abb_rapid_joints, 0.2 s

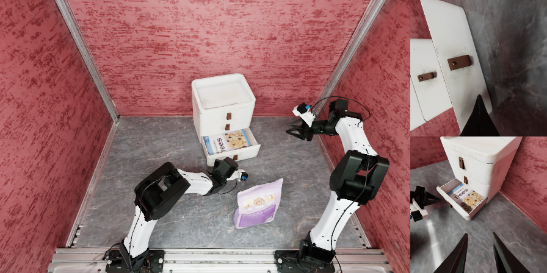R joints -18 117 107 -59 -53 -65, 474 -320 212, 45 69 -57, 84 -54 1, 42. L joints -50 119 65 12 -28 66, 387 -29 45, 78 -20 -59, -58 13 -81, 0. Camera -123 60 879, 64 -1 -77, 0 -100 1
T_ROB_R: MoveAbsJ [-18.2,117.4,107.2,-59.1,-53.3,-65.3], vmax, fine, tool0;
T_ROB_R: g_MoveTo 42.1;
T_ROB_L: MoveAbsJ [-49.7,118.6,64.8,11.8,-28.0,65.9], vmax, fine, tool0;
T_ROB_L: g_MoveTo 0.0;

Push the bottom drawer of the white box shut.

T_ROB_L: MoveAbsJ [-49.8,118.5,65.2,11.8,-27.9,65.9], vmax, fine, tool0;
